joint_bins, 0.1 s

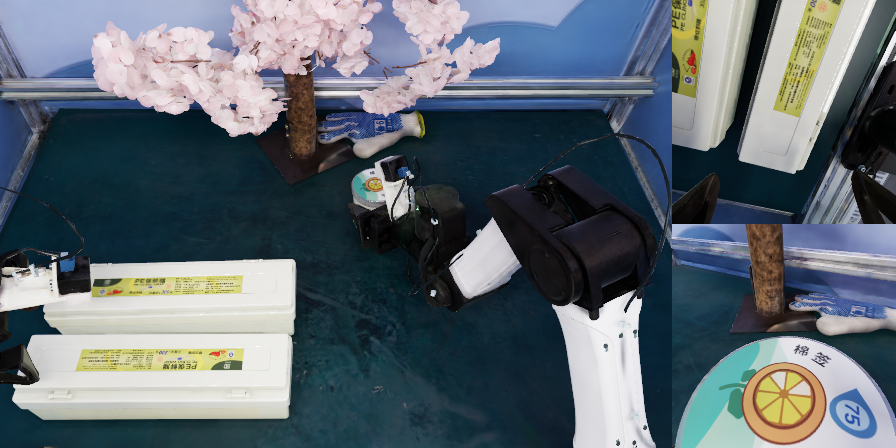R joints 25 126 52 59 -4 -1, 476 -75 49, 84 46 -29, 48 -88 0, 75. L joints 25 71 63 -83 10 96, 173 350 162, 4 -16 -99, -95 -31 1, 97. Camera -127 -5 739, 63 -1 -78, -1 -100 0

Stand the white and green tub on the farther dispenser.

134 121 127 122 133 129 90 128 128 128 128 128 128 255
